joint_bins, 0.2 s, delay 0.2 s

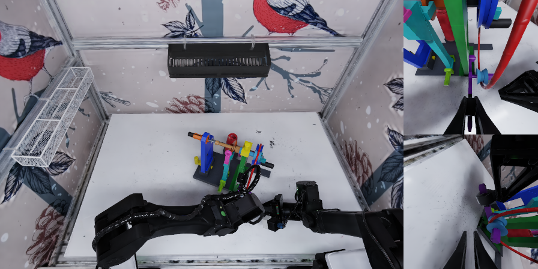R joints 8 79 13 17 -56 -95, 210 -132 59, 24 88 -42, 70 15 70, 13. L joints -69 97 60 -17 -34 -36, 229 -49 113, 70 -25 -67, -37 -93 -4, 14. Camera -126 71 876, 65 0 -76, -1 -100 0

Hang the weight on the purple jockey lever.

128 128 128 128 128 128 36 128 129 128 128 128 128 19
